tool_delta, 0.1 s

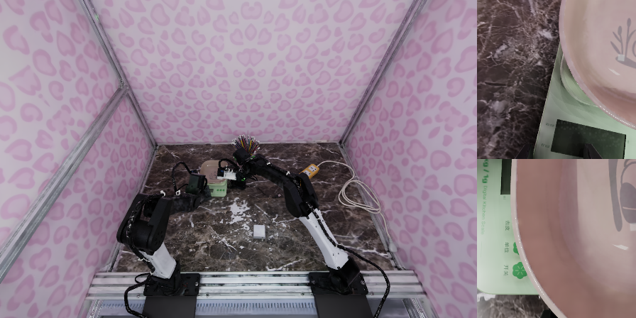R -48 861 541, -53 85 0, 2 2 100, 9. L -186 853 502, 2 79 62, 97 -17 19, 36. Camera 885, -1 77 64, 100 1 0

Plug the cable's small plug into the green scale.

R504498501500501499491 L493499500501497501499
